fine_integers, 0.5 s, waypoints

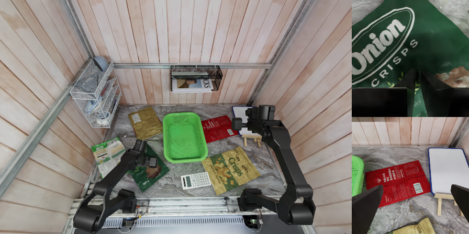R 347 -310 290, 76 -2 -65, -1 -100 1, 86. L 228 257 45, 34 -2 -94, -9 -100 -1, 4. Camera -119 68 896, 64 -1 -77, -1 -100 0
34726,-31035,28996,28355,-52,13111,8594,22798,25665,4489,30821,-1471,5437,374

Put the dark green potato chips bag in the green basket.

34728,-31038,29017,28351,-54,13118,8600,26475,24432,14622,29545,-6362,5442,0
